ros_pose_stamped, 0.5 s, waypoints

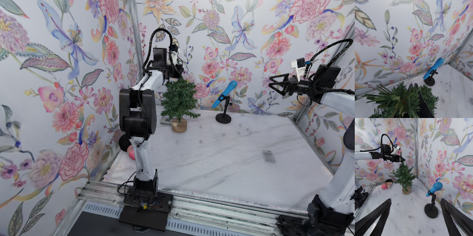R 469 -189 379, 34 94 0, 94 -34 -3, 94. L 515 252 396, 87 -45 -19, -44 -89 10, 5. Camera -261 136 653, 79 14 -59, 18 -98 0
right_pose: {position: {x: 0.4694, y: -0.1889, z: 0.3786}, orientation: {x: -0.585, y: -0.398, z: -0.570, w: 0.416}}
right_gripper: {position: 0.0936}
left_pose: {position: {x: 0.5154, y: 0.2525, z: 0.3964}, orientation: {x: 0.758, y: -0.143, z: 0.611, w: 0.181}}
left_gripper: {position: 0.0049}

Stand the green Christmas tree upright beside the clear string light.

right_pose: {position: {x: 0.4691, y: -0.1893, z: 0.3786}, orientation: {x: -0.586, y: -0.399, z: -0.570, w: 0.416}}
left_pose: {position: {x: 0.5157, y: 0.2505, z: 0.4024}, orientation: {x: 0.759, y: -0.139, z: 0.612, w: 0.172}}
left_gripper: {position: 0.0000}
